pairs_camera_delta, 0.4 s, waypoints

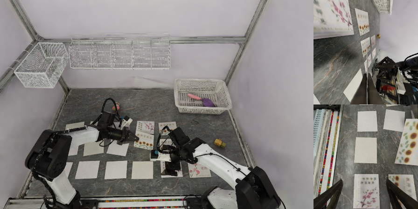R 28 287 795, -57 55 61, -5 -76 64, 91. L -109 184 873, 89 29 34, 45 -49 -75, 2. Camera 883, 1 -63 -78

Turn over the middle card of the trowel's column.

R: position x=-65 y=+23 z=+25 rotation rx=+0.4 ry=+1.4 rz=+2.1 grip=+1 | L: position x=-6 y=+26 z=+28 rotation rx=-5.7 ry=-2.7 rz=-1.0 grip=-2
